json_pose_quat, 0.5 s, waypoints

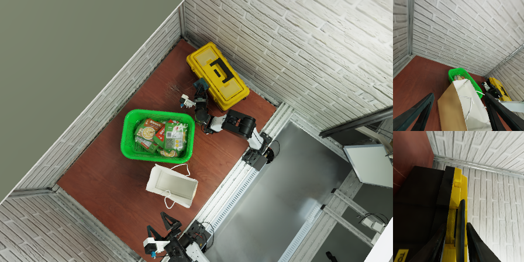R 434 -352 150, 58 -81 3, 12 12 99, 33. L 185 258 393, 95 -23 -21, -11 -87 47, 88. Camera 171 26 1443, 11 -14 -98, -78 -62 0
{"right": {"position": [0.434, -0.352, 0.150], "rotation": [0.700, 0.642, 0.268, 0.161], "gripper": 0.033}, "left": {"position": [0.185, 0.258, 0.393], "rotation": [0.229, 0.770, 0.104, 0.586], "gripper": 0.088}}

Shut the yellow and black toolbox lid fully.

{"right": {"position": [0.436, -0.350, 0.151], "rotation": [0.680, 0.663, 0.246, 0.191], "gripper": 0.000}}
